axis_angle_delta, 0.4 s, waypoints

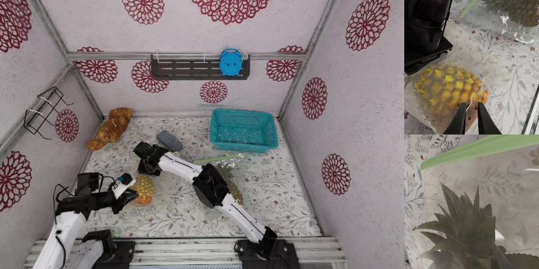R 339 209 42, 21 44 -87, -5 -89 -46, 35. L 183 211 130, 42 -64 -64, -82 -58 4, 15. Camera -133 -62 883, 64 -1 -76, -1 -100 0

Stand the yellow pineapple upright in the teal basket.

right position: 3.4 -0.5 5.5; rotation: -0.12 -0.99 0.01 17.9; gripper: 0.0
left position: -1.2 0.9 -2.6; rotation: 0.55 0.81 0.21 7.1; gripper: 1.5
